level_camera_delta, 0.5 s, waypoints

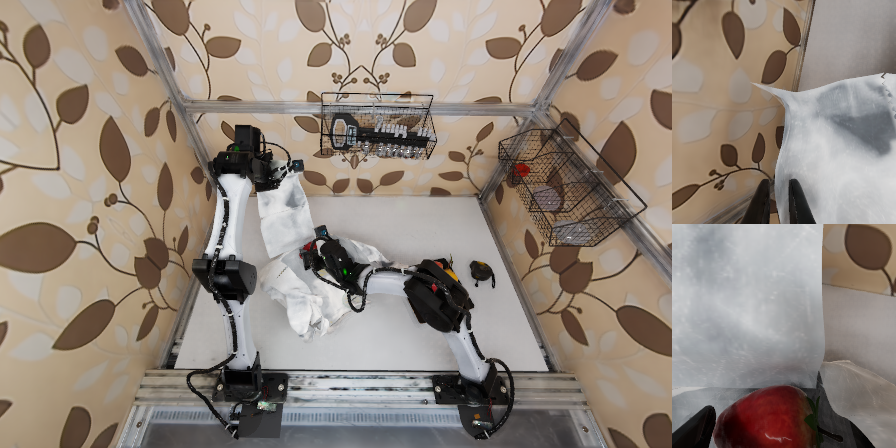R -74 796 532, -51 38 77, 85 13 51, 89. L -183 573 646, 20 73 66, 16 64 -75, 11. Camera 890, 0 78 62, 100 0 0

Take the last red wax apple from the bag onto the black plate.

R499487507486510523501 L499503501499500501489
